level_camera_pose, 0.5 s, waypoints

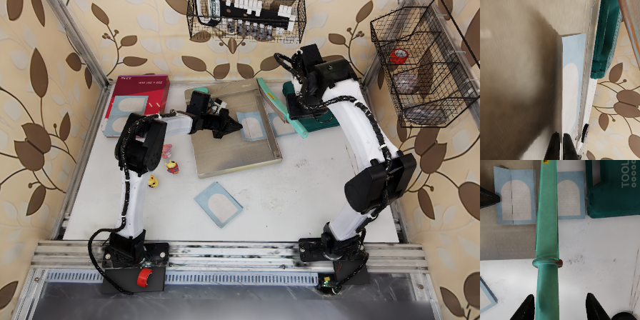R 159 656 528, -7 94 34, 99 1 16, 41. L -22 856 634, 86 49 17, 47 -87 12, 1. Camera 919, -2 87 50, 100 2 0
R540664382493594534599501516041 L494714408586549517547413512001

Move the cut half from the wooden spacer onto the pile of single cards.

R548664387479586547596527494043 L482703401584551519549414514000
